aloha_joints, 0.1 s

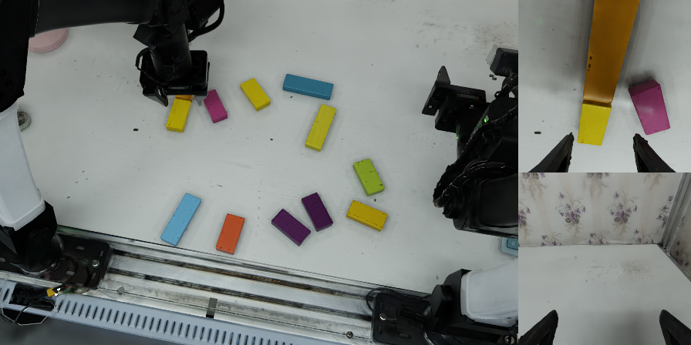R joints -2 89 13 64 3 0, 363 -306 130, 98 -3 -18, -3 -100 0, 91. L joints -27 109 73 -54 1 -36, 301 154 48, 0 0 -100, 19 -98 0, 54. Camera -131 -61 720, 43 8 -90, 18 -98 0
[-0.470, 1.898, 1.267, -0.942, 0.016, -0.636, 0.59, -0.028, 1.545, 0.222, 1.116, 0.044, 0.004, 1.00]

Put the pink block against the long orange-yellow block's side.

[-0.549, 1.962, 1.421, -1.028, 0.018, -0.884, 0.60, -0.028, 1.545, 0.222, 1.116, 0.044, 0.004, 1.00]
